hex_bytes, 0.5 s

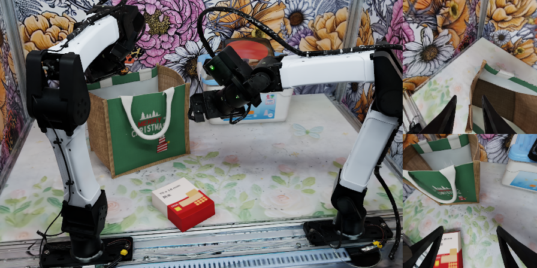R 14 503 974, -45 63 63, 86 13 49, 91. L -288 427 1025, -59 66 46, 63 2 78, 44. Camera 717, 0 50 86, 100 0 0

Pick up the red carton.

5D35F377C7D980A6A000E800800800800800800861
